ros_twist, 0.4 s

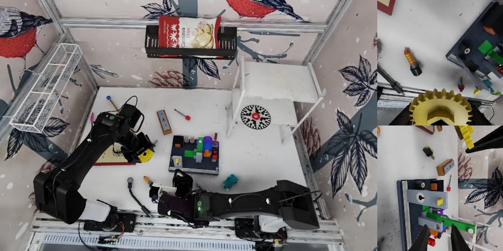R 158 31 165, 84 28 -47, 50 -5 87, 27. L 229 165 175, -4 -35 -93, 58 -77 27, 63. Camera -108 -19 932, 54 2 -84, 4 -100 0

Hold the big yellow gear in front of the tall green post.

right_twist: {linear: {x: -0.018, y: 0.126, z: 0.000}, angular: {x: -0.49, y: -0.43, z: 0.12}}
right_gripper: {position: 0.028}
left_twist: {linear: {x: 0.000, y: 0.002, z: -0.001}, angular: {x: 0.00, y: 0.00, z: -0.01}}
left_gripper: {position: 0.022}
